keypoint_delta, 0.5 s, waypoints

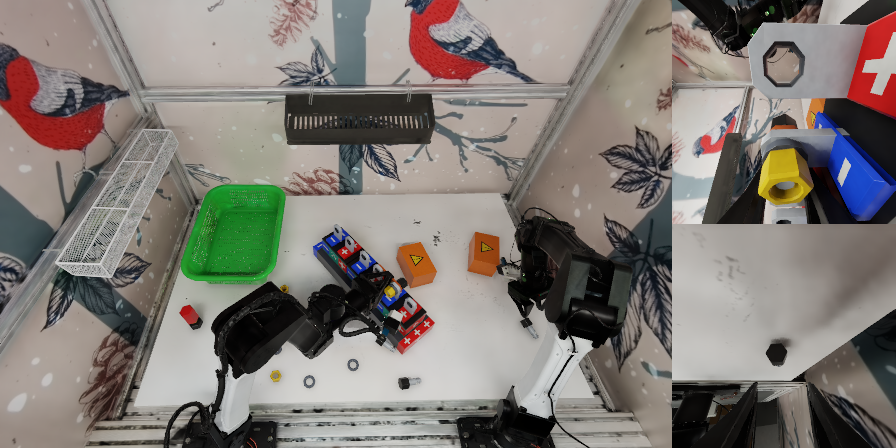R 514 823 392, 22 89 -39, 93 -8 36, 46. L 127 750 439, 80 1 60, -1 100 -1, 31. Camera 887, 0 77 64, 100 0 0

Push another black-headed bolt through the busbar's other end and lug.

R501502498484497493491506500 L500500500501469500500531500
